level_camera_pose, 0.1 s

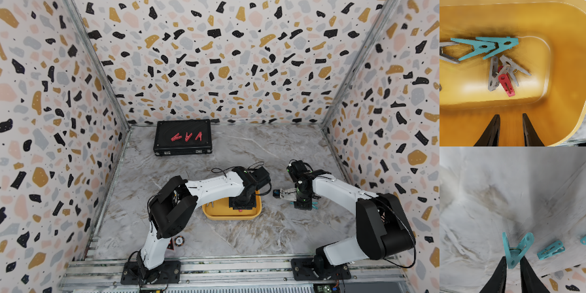R 365 835 387, 25 96 14, 19 -19 96, 16. L 104 808 357, 7 99 11, 100 -7 -2, 29. Camera 879, 1 77 64, 100 -2 0
R591709347525596514519481596016 L526702339507599511600493498029

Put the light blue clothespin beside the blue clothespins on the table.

R591711346524596513520482596012 L526710340502600509600498498030
